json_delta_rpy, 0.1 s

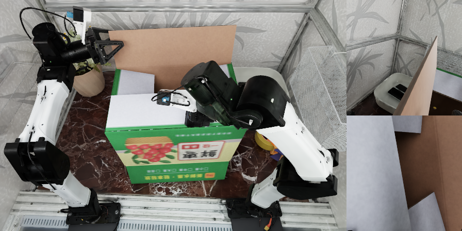R 219 -69 434, 73 29 -62, 67 -15 72, 93. L 421 152 478, 36 -93 5, -92 -34 21, 86. Camera -143 -19 878, 56 1 -83, -3 -100 -3

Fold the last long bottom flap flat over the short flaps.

{"right": {"grip": 1.00}, "left": {"position": {"x": -12.2, "y": -1.7, "z": -3.6}, "rotation": {"roll": 2.5, "pitch": -1.5, "yaw": -0.3}, "grip": 1.00}}
